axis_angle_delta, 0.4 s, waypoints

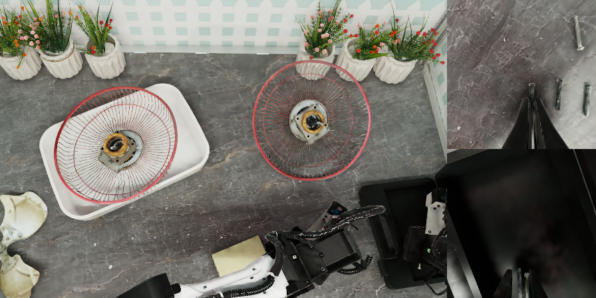R 258 -425 28, 41 -11 -91, -23 -97 1, 18. L 252 -208 20, 40 -35 -85, -65 -76 1, 3. Camera 72 1 867, 43 -3 -90, -2 -100 2

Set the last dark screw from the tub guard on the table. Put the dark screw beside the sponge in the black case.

right position: 0.1 0.0 0.0; rotation: -0.44 0.10 -0.89 0.4
left position: 0.4 -0.2 0.1; rotation: -0.10 -0.82 0.57 1.7; gripper: 0.0
